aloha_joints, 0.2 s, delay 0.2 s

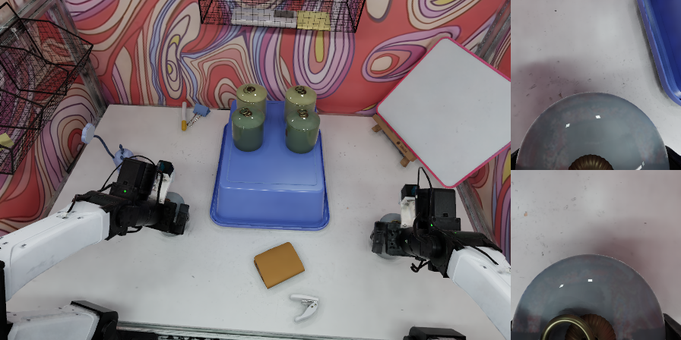R joints 1 60 29 -28 1 0, 256 -305 63, 53 -2 -85, -2 -100 1, 93. L joints -14 70 34 -22 0 0, 286 234 65, 53 -12 -84, -23 -97 0, 93. Camera -123 -3 736, 64 4 -77, 6 -100 0
[-0.236, 1.214, 0.602, -0.382, -0.007, 0.006, 1.00, 0.011, 1.042, 0.511, -0.491, 0.017, 0.002, 0.99]

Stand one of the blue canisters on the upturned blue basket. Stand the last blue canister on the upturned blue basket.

[-0.239, 1.230, 0.577, -0.301, -0.015, 0.004, 1.00, 0.009, 1.058, 0.487, -0.394, 0.007, -0.002, 1.00]
